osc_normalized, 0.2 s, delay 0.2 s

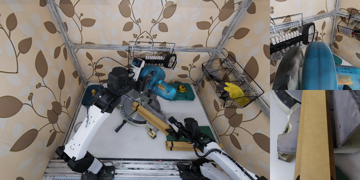R 233 -155 117, 51 56 -65, 74 -67 0, 30. L 349 38 506, 72 -67 -17, -68 -73 1, 64. Camera -92 96 909, 65 -2 -76, -1 -100 2

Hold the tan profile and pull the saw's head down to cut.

[-0.001, -0.002, 0.003, 0.000, 0.000, 0.000, 0.81, 0.022, -0.021, 0.005, -0.005, 0.005, -0.005, -0.34]
